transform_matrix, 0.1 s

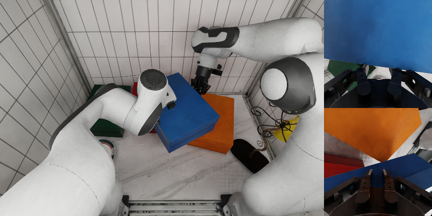R 469 -115 258, -51 24 -83, -82 -44 38, 23. L 320 116 300, 36 11 -93, -82 -44 -37, 48. Camera -125 57 881, 64 0 -77, 0 -100 -1
right matrix: 0.275 -0.815 -0.510 0.469 -0.867 -0.440 0.235 -0.115 -0.416 0.377 -0.827 0.258; gripper: 0.023
left matrix: 0.450 -0.818 0.358 0.320 -0.891 -0.441 0.111 0.116 0.067 -0.369 -0.927 0.300; gripper: 0.048

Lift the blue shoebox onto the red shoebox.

right matrix: 0.177 -0.822 -0.541 0.477 -0.871 -0.387 0.303 -0.076 -0.458 0.418 -0.784 0.261
left matrix: 0.351 -0.847 0.399 0.371 -0.930 -0.367 0.039 0.111 0.113 -0.384 -0.916 0.307
